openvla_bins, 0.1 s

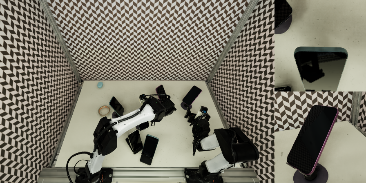R 390 124 897, 23 -68 70, 97 22 -11, 94. L 44 133 816, -27 10 96, 90 -32 29, 94. Camera 905, 0 -63 -78

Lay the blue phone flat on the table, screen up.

128 128 128 128 128 128 255 127 128 132 128 128 128 255
